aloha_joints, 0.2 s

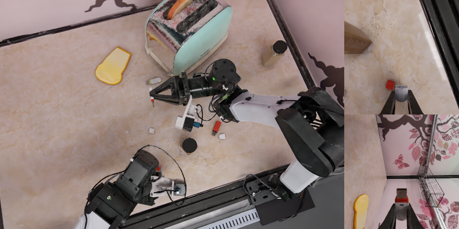R joints 21 112 48 63 -61 -90, 354 -14 177, 14 99 0, 2 0 100, 16. L joints -53 80 43 -34 16 56, 134 50 65, -2 -42 -91, -93 34 -14, 15. Camera 164 7 750, 21 -8 -97, -30 -95 1
[-0.921, 1.398, 0.755, -0.588, 0.288, 0.978, 0.17, 0.367, 1.953, 0.835, 1.100, -1.069, -1.569, 0.17]

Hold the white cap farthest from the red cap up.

[-0.781, 1.355, 0.671, -0.317, 0.484, 0.546, 0.00, 0.367, 1.953, 0.835, 1.100, -1.069, -1.570, 0.00]
